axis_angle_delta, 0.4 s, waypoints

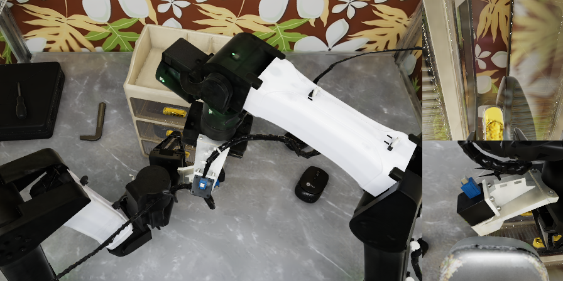R 247 -2 233, 24 7 -97, 22 97 13, 55. L 328 78 134, 98 -16 -8, -8 2 -100, 26. Camera -125 4 779, 57 0 -82, 0 -100 0

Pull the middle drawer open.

right position: 0.0 0.0 0.0; rotation: 0.82 -0.57 0.00 0.1; gripper: 5.0
left position: 0.0 -0.3 0.0; rotation: 0.27 0.20 -0.94 0.7; gripper: 2.6
